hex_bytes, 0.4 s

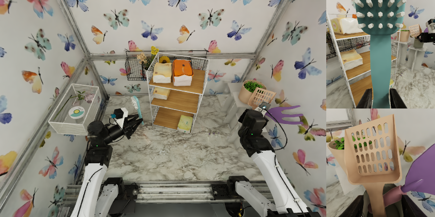R 472 561 422, 65 19 73, 74 0 -67, 53. L -119 529 371, 79 0 62, 62 0 -79, 24. Camera 896, 0 77 63, 100 1 0

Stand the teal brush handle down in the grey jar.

84B7FC5A981F7F880F67683C8858997027B6857CC4
